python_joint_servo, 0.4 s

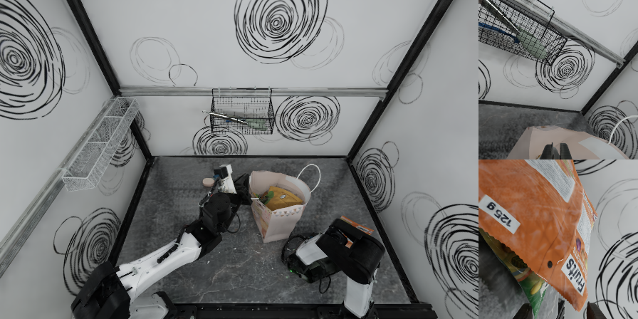R joints 43 111 33 -62 65 57, 187 -339 59, 38 -89 -26, 3 -27 96, 41. L joints -45 77 49 28 -19 -30, 355 40 329, 91 -42 0, -37 -78 50, 6. Camera -75 64 892, 67 0 -74, 0 -100 1
right.servo_j([0.743, 1.934, 0.572, -1.076, 1.136, 0.992])
right.gripper.move(0.041)
left.servo_j([-0.786, 1.347, 0.860, 0.493, -0.333, -0.517])
left.gripper.move(0.006)

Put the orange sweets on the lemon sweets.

right.servo_j([0.791, 1.968, 0.570, -1.164, 1.038, 1.051])
left.gripper.move(0.003)
